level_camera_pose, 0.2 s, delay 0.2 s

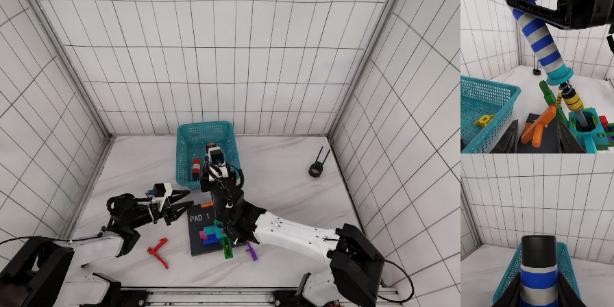R -52 564 454, -23 2 97, 97 1 23, 34. L -137 686 390, 91 2 42, 42 -2 -91, 38. Camera 886, 0 76 65, 100 0 0
R487641363477502597597501523034 L466672348591502542542498409038

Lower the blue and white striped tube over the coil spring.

R488643362477502597597501523023
